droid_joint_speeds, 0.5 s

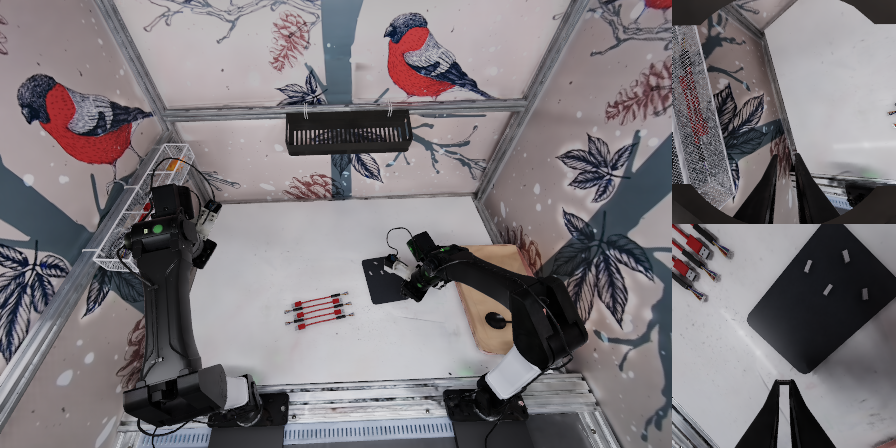R joints 23 97 62 -44 -12 -27, 295 -141 67, 9 28 -96, 78 -62 -11, 12. L joints 15 80 99 -78 -12 39, 293 418 322, 43 34 -84, -25 -85 -47, 19. Camera -101 73 891, 64 0 -77, -2 -100 -1

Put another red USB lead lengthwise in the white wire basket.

[-0.22, -0.44, -0.31, 0.01, -0.52, -0.55, 1.00, -0.25, -0.12, -0.41, 0.17, 0.22, 0.05, 0.79]
